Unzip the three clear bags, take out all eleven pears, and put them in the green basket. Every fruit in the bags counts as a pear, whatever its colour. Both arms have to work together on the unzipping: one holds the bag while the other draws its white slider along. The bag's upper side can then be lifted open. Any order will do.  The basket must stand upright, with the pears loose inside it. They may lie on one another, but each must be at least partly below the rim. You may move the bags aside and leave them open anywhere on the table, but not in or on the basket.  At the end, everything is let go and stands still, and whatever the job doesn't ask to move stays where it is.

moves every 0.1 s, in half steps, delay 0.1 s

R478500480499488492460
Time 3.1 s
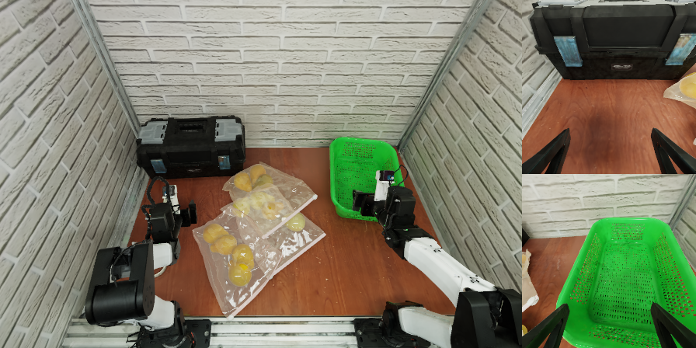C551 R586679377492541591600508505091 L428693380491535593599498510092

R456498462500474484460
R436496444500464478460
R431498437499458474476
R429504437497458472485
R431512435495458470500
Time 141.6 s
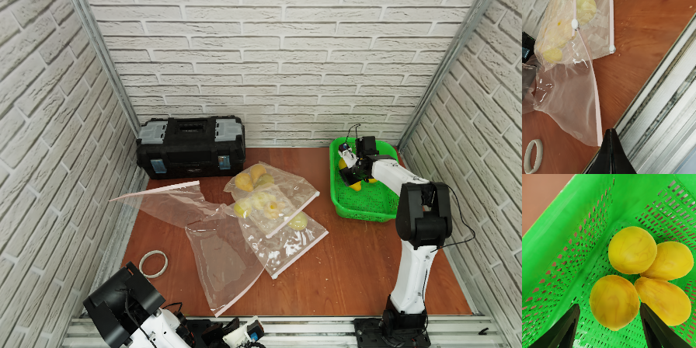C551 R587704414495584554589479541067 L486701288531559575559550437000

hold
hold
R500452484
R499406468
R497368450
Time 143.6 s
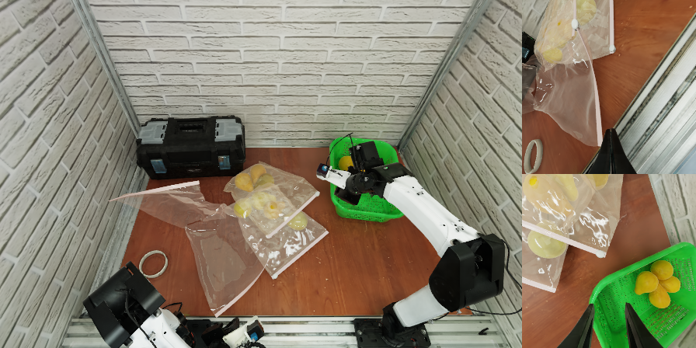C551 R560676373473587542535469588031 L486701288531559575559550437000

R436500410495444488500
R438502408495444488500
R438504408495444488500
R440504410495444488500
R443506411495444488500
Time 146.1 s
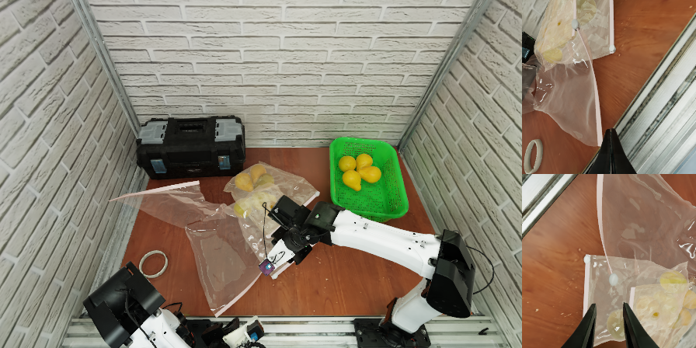C551 R516687328470595502431477568029 L486701288531559575559550437000

R483504488500492498500
R487500489500492498500
R491498493
R495496494
R497496494
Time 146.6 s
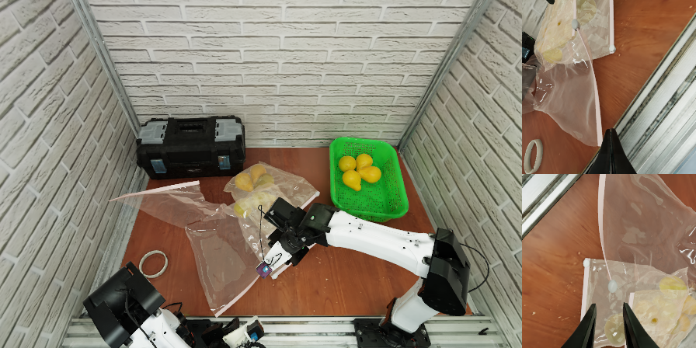C551 R514688327470595501429477567029 L486701288531559575559550437000

R497498494
R497498494
R497498494
R501500494
R504502496
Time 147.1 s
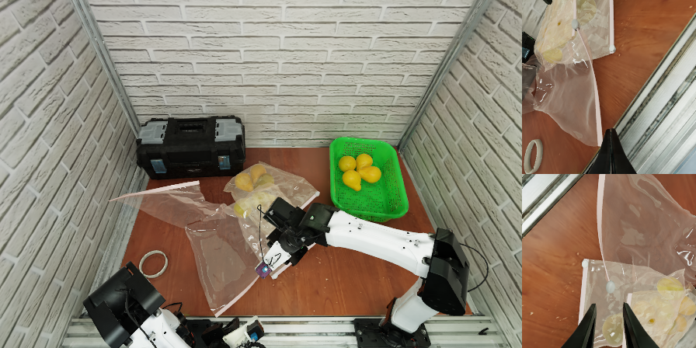C551 R513687327469595501428476565029 L486701288531559575559550437000

R506502495
R504502496
R502502498
hold
hold
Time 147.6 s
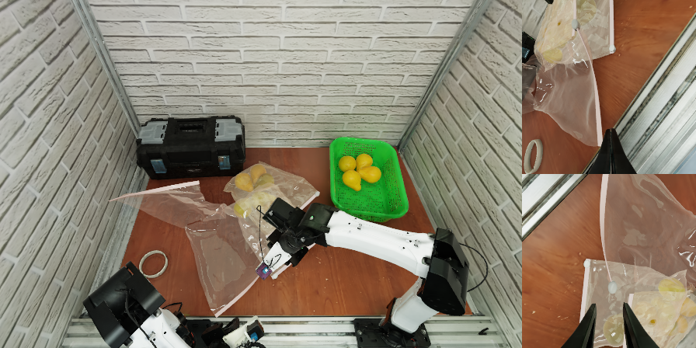C551 R514688327471596500428477565029 L486701288531559575559550437000

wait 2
R495516507500498502500
R489532513500494502500
R488536515500494502500
R487542511
R491540509
R493536507500496502500
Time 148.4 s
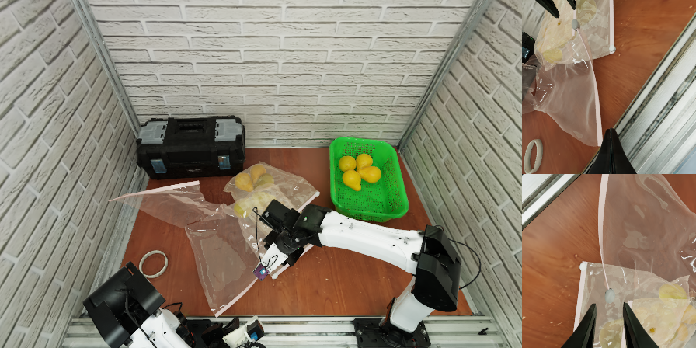C551 R511692328471596500425477563029 L486701288531559575559550437000

R495532507
R495530507
R496524504
R498526502
R500526502
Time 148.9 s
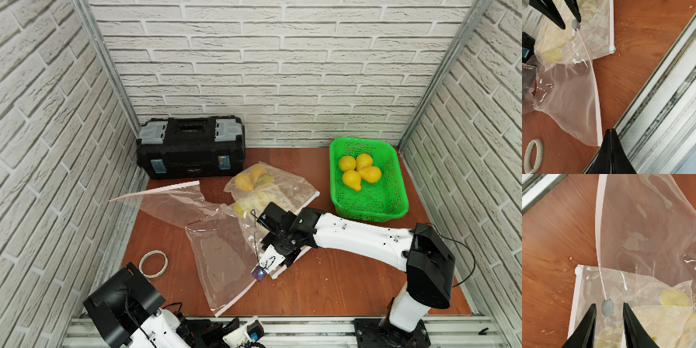C551 R510696329471596500424477561029 L486701288531559575559550437000

R502528500
R502524500
R502520500
R502514502498500500495
R504514500498500500495
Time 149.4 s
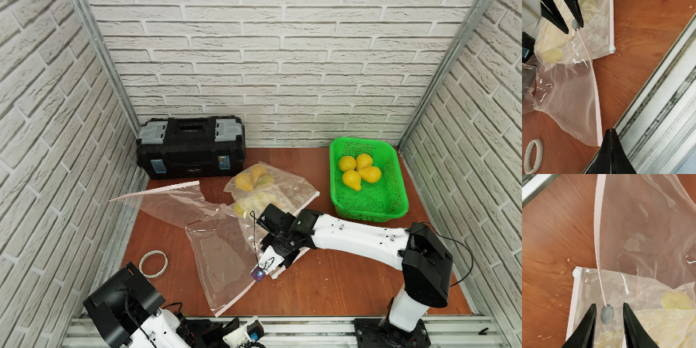C551 R509698329470596500425476561027 L486701288531559575559550437000

R506514499496500500494
R506512499498500500494
R504510500498500500494
R502506500498500500494
R500502500498502500494
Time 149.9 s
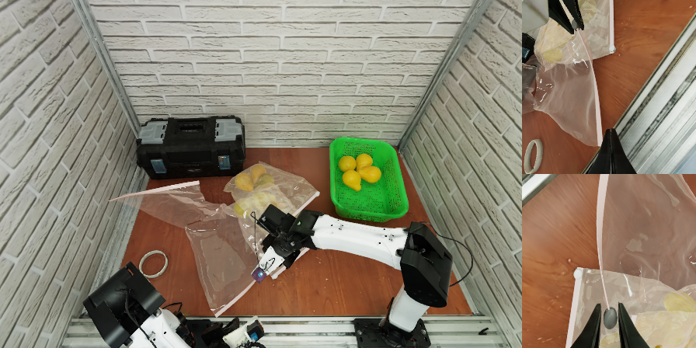C551 R510699329471596499424477561017 L486701288531559575559550437000

R500502500500502500494
R502502500500500500495
R502502500500500500495
R502502500500500500495
R502500500500500500495
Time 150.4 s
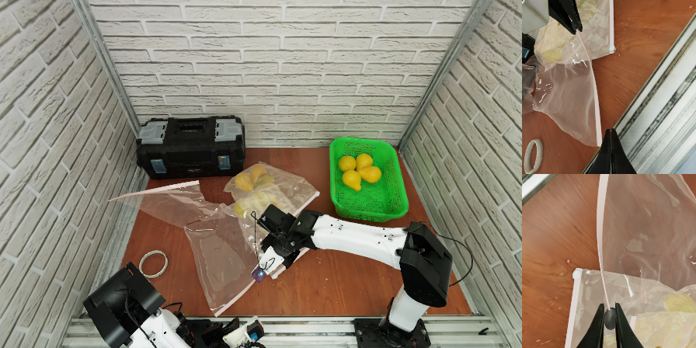C551 R509699329470595499425477561011 L486701288531559575559550437000

R502500500500500498507
hold
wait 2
R514472495505510506500
R523444490507518513500
R529424489512524519500
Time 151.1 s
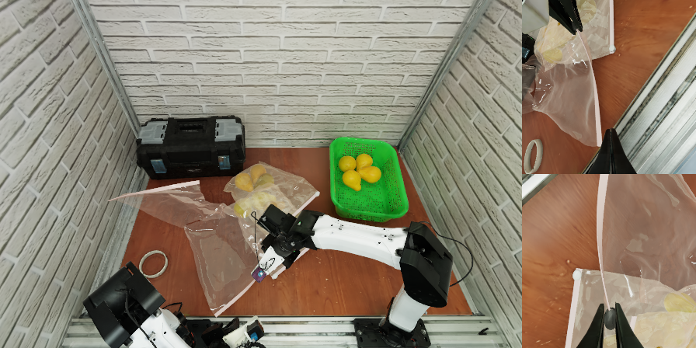C551 R511699328470595500426477563012 L486701288531559575559550437000

R527400493517528526500
R525396493519530530500
R523410492517528526500
R525422489517534526500
R527428489515540527500
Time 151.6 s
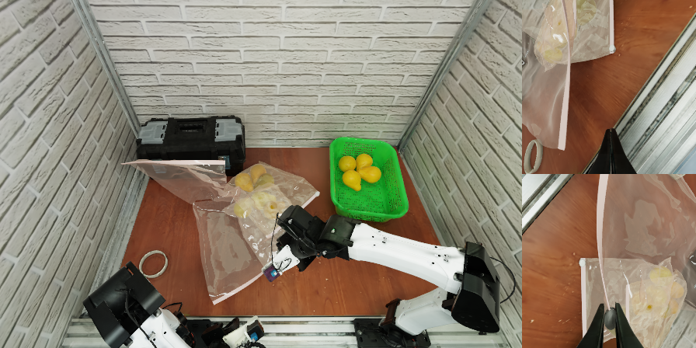C551 R517683325457589514441460570012 L486701288531559575559550437000

R523446492510548523500
R516452500508556521500
R513464505506562519500
R517472504504564518500
R521472504504566518500
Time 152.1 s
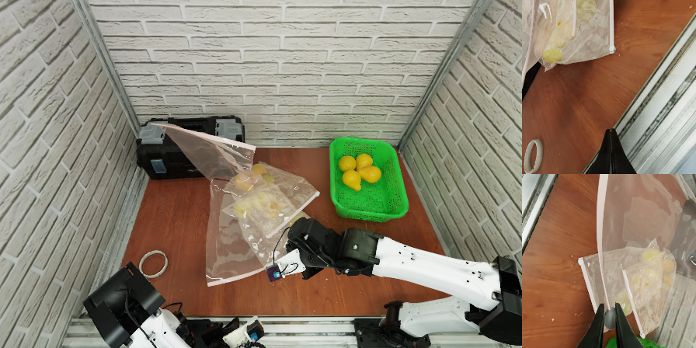C551 R520678321455585528465455582012 L486701288531559575559550437000

R521468506504568520500
R523468506504570520500
R523466506506570521500
R521462506506570523500
R519460506506570523500
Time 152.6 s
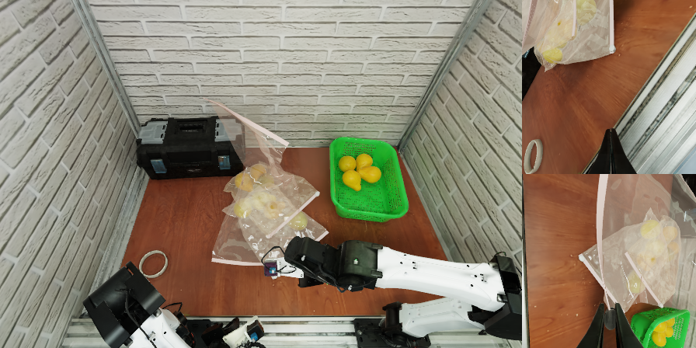C551 R524678318464584542498455589012 L486701288531559575559550437000

R517462506508570523500
R519466504508570523500
R521470504508568521500
R523470504508566521500
R522470502508566521500 L509488525500500500528
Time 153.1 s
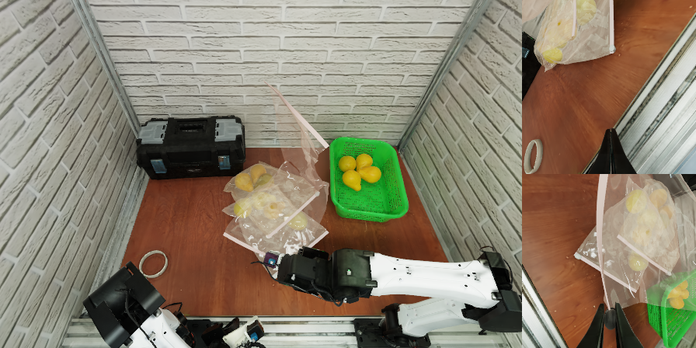C551 R526676316477582553533456583012 L486701288531559575559550437000

R522472500510566521500 L515476551498498500528
R522474498510564521500 L521466570498500500517
R524476498510564519500 L528462576
R529480491508562523500 L532464575506510503500
R533484485507562525500 L536464575506512503500
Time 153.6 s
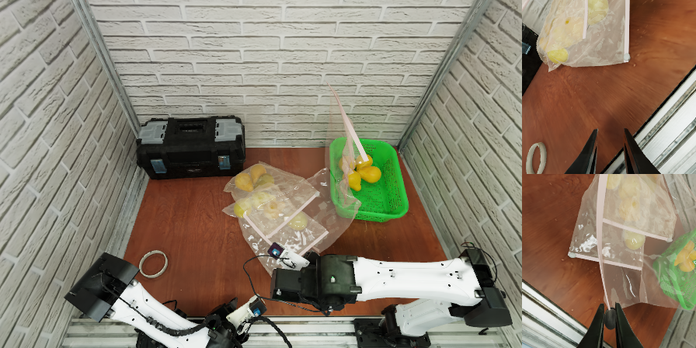C551 R528676313491581558563460566012 L488695301527561574564546438028

R539492474505560530500 L538462572506512503500
R541500466501558530500 L542460572506514501500
R542512459499556532500 L545462570504514502500
R550524455495556533500 L551462569502516500500
R552526456493556533500 L559460568500516496500
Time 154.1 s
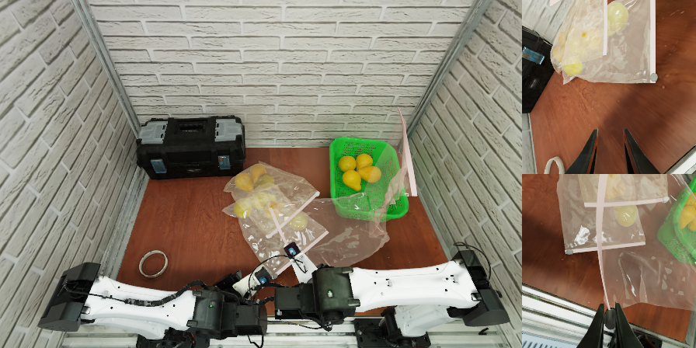C551 R534680306498582557586472543012 L489690318522561576562551441028

R550524459494558537500 L570452569499516492500
R557526466489552527500 L580448570499514486500
R563530471484546518500 L584452572501514486500
R573532484476536504500 L586456573501514486500
R578534496471526495500 L586458573500512484500
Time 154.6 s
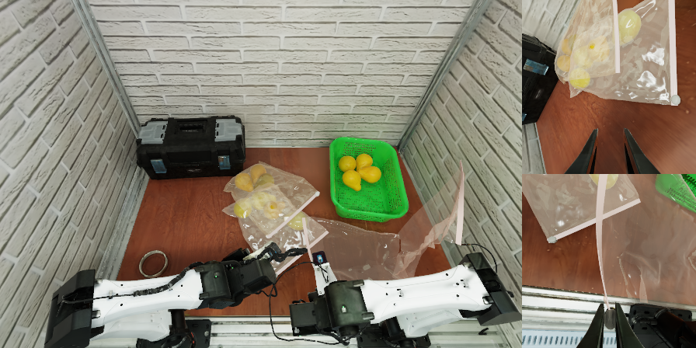C551 R544687299504588548597486518012 L496686332521564574560552439028

R583536503469520487500 L590458575502510482500
R581536506468512485500 L592460577504508479500
R575536504468506485500 L594464577504508481500
R571536505468502485500 L594466577504506481500
R544534501479496492500 L596468574504506479500
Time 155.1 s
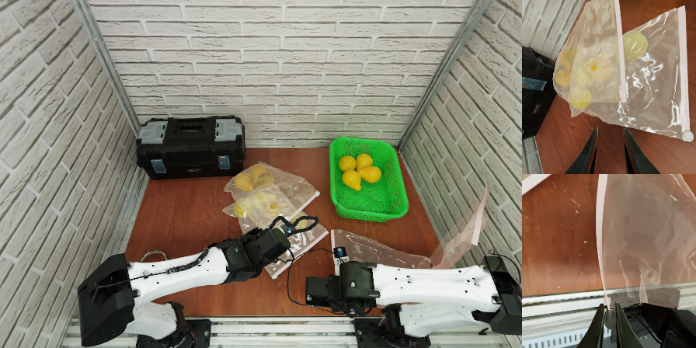C551 R561695302520594527597478506012 L507685345521566572559550437028

R520534500488492497500 L598472572504504479500
R502520500496490502500 L598476570504504479500
R496508504500494504500 L598480570504502481500
R494500505502494504522 L596482570504502481500
R496500504502496504522 L596484570506502481500
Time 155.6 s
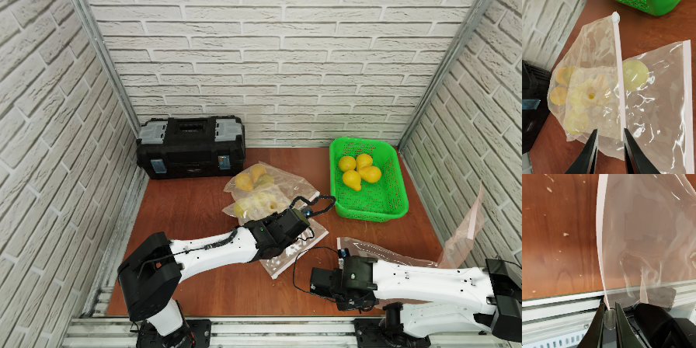C551 R564700301521596521597477509020 L521685357521567571561548437028

R498498504504496502513 L594486571506502481500
R502498504 L594488571504502483500
R494468505507498505500 L594488571504500483500
R486440505511500511500 L590488569503500486500
R484440506511500509500 L563490548503502488500
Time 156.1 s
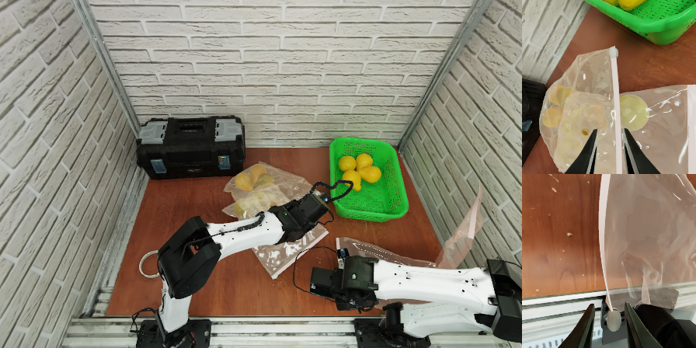C551 R562698301518596521597480510033 L536687369522566572563546438028

R485440512516500514500 L555494543501500488500
R498454516517502512500 L550498539501500490500
R498454520520502516500 L559496546501500488500
R496462519517502512500 L546496535501500488500
R495474515513502507500 L537498530501500490500
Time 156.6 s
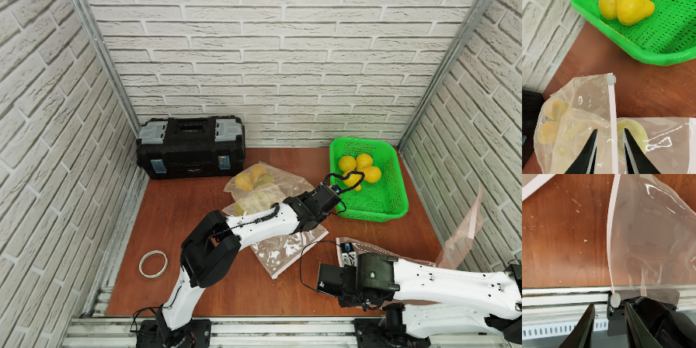C551 R560689303507596528599490509033 L544688375522567571563546438028

R497482510508502501500 L535494529501500490500
R497486508506502501500 L539492530501500488500
R497486508506502501500 L537494528501500488500
R497486508506502501500 L531498525501500490500
R497488508506502501500 L531496525501500488500
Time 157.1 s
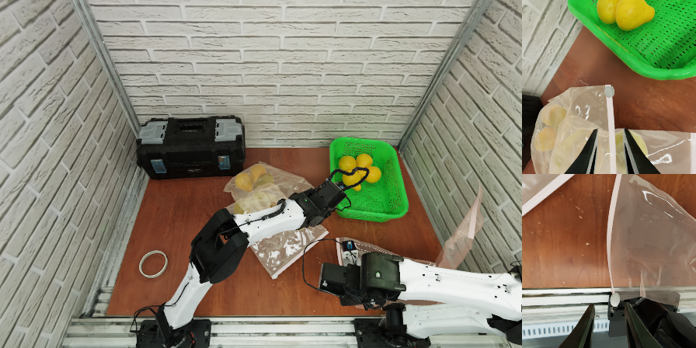C551 R560688303507595530599490509033 L547688378522567571563546437028

R498492504 L533496525501500488500
L533496527503500488500
L529494523503500488500
L522496518503500488500
L520494516503500488500
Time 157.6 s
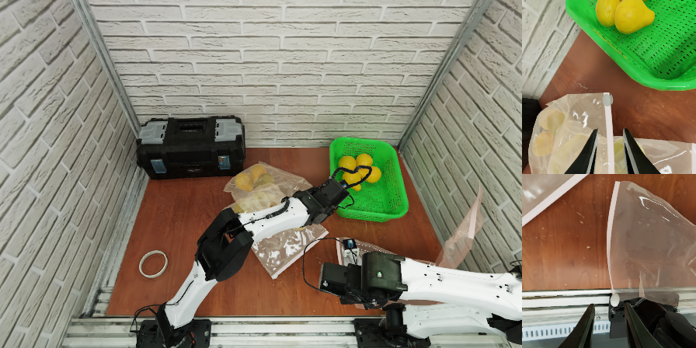C551 R560687304507595532599490508033 L549689380522567571563545437028

L520492516503500488500
L520492516503500488500
L520492516503500488500
L518492514503500490500
L515492512503500490500
L513492507503500492500
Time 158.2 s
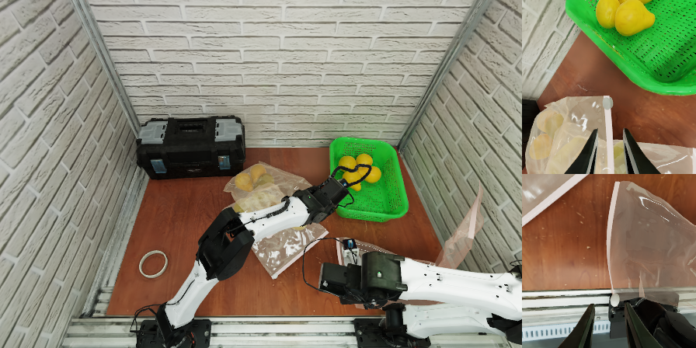C551 R560687304507595532599490508033 L551689381524567571564544437028

L508492503
L504496502
hold
hold
hold
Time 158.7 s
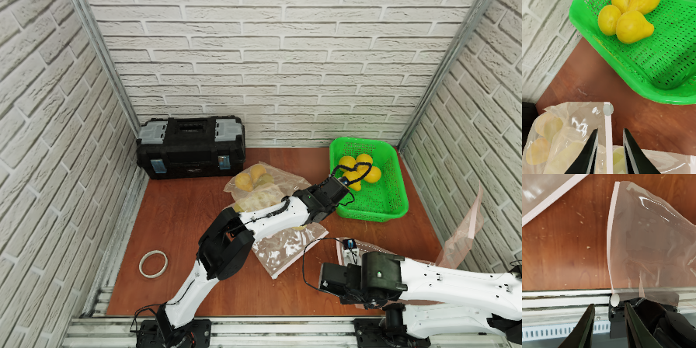C551 R560687304507595532599490508033 L552688382526565572566542438028

hold
L501512512
L504520524
L507526531
L505524530
L504518524
L508510517
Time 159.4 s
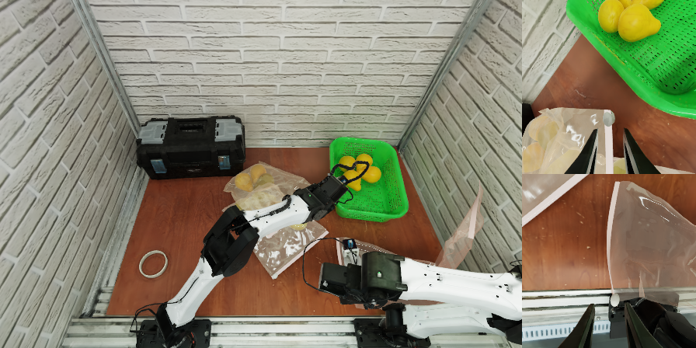C551 R560687304507595532599490508033 L552693386524566571567542439028

L510506517
L508508517
L503508512
L501510512
L503512512
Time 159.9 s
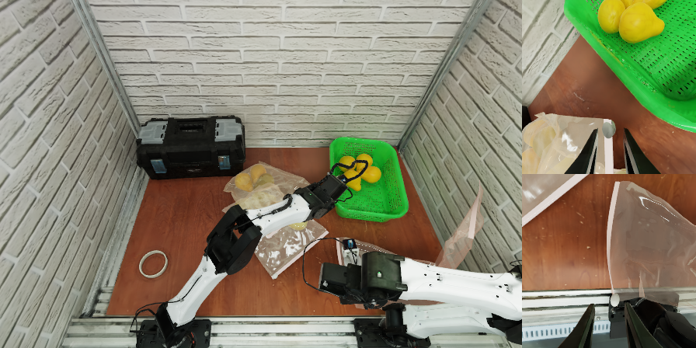C551 R560687304507595532599490508033 L553694388525565571567541439028

L503512512
L503508508
L501504506
L500502504502502502495
L500502504502502502495
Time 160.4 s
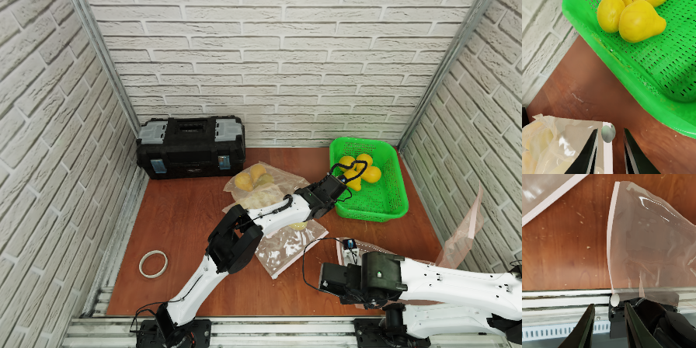C551 R560687304507595532599490508033 L554695389525565572567541439026

L500502504500502502495
L498504502500502504495
L498504502500502504495
L498502500500500502495
L500500500500500500495
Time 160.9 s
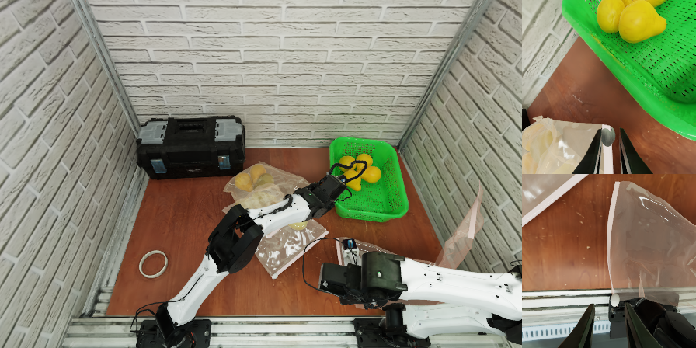C551 R560687304507595532599490508033 L554696390525565572566542438017

L500498500500500500495
L500500500500500500495
L500500498500500500495
L500500500500500500495
L500500498500500500495
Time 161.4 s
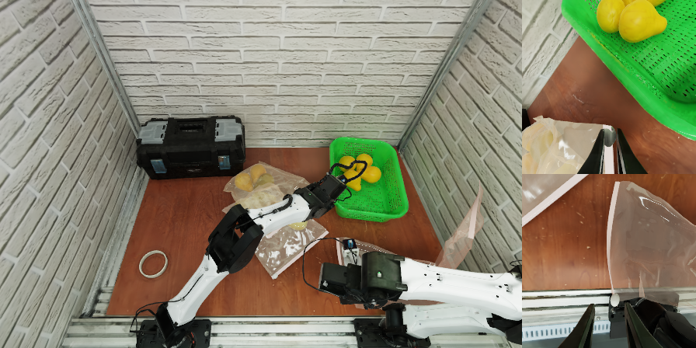C551 R560687304507595532599490508033 L554696390525565572566542438012

L500498498500500500508
L500500498
hold
hold
R500486522500498516526 L500486500500500500490
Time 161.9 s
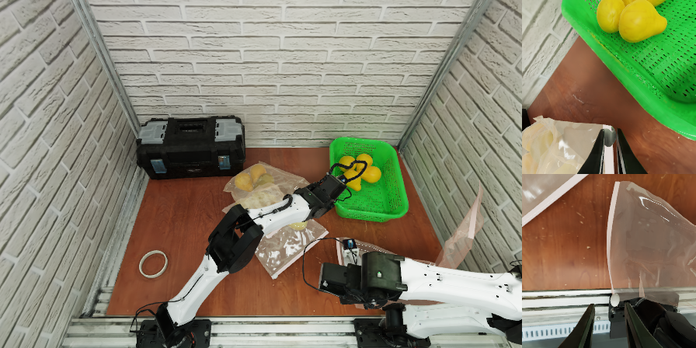C551 R560687304507595532599490508033 L554696390525565572566542438013

R501470544501496530526 L500474500
R500460556502494540514 L502444496
R495458553504486540500 L503418492500502500490
R486466544504480534500 L503412486
R482468544504478534500 L499410474500504500490
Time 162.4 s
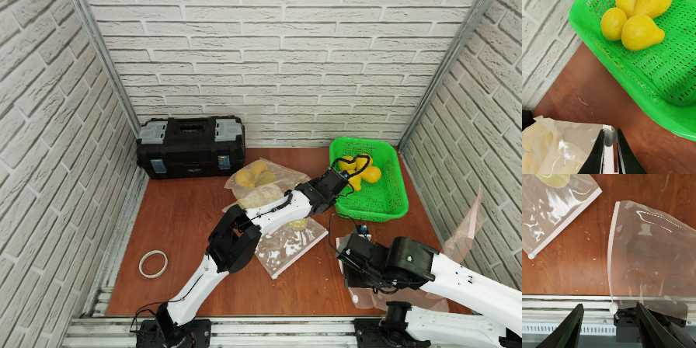C551 R562681313489594533599510504058 L555687391527564572567542438012

R481466546504480538500 L496410462500506502490
R480464544506480538500 L495410454500508502490
R477456551509478543500 L492396443504514496490
R474448559509476549500 L485384433507518489490
R473442567510476555500 L472392422509522487490
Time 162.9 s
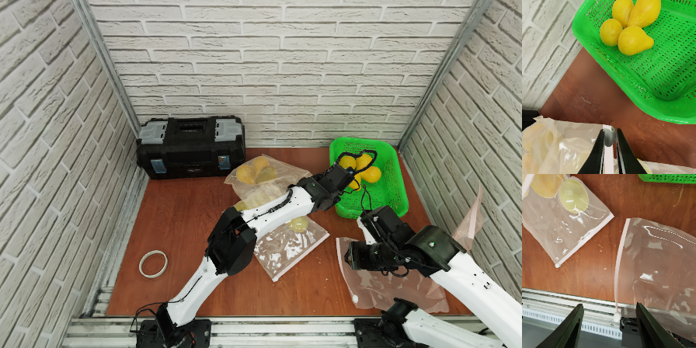C551 R564675321472590533596528505058 L555681385528566569563542435012

R469438568514474559500 L470406421510524485490
R460442564514470559500 L474424420512526485490
R458442561516472561500 L478436420512528483490
R452438557517474563500 L480438420512530483490
R449436554519478562500 L480434420514530480490
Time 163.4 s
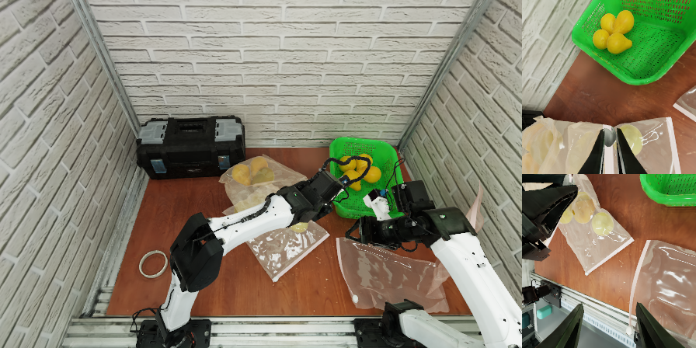C551 R563667335442575531581558509058 L546671367541564565554539426012

R439434555520480558500 L480428420514528480490
R434434557520482554500 L477428418514528478490
R423436554518486552500 L477432418514528480490
R419440551515490551500 L473440418514528480490
R437450533514494539500 L484450443510522485490
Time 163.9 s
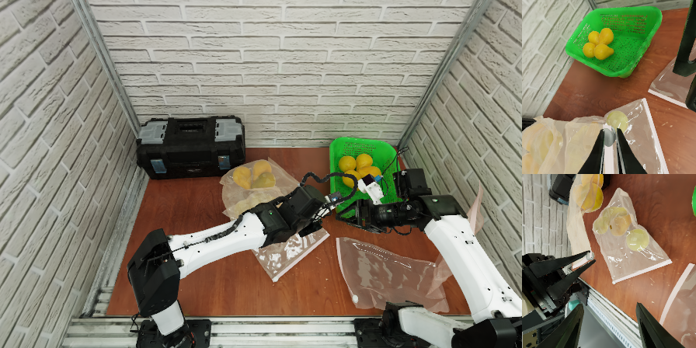C551 R553659344421554529560578518058 L540663351556558559545539420012

R443462528510496535500 L486454447510520485490
R446474524505496532500 L489458453511518487490
R446476522505496530500 L484466445509518489490
R460480518504496524500 L487464457509516489490
R466480518504498522500 L495464474507510489490
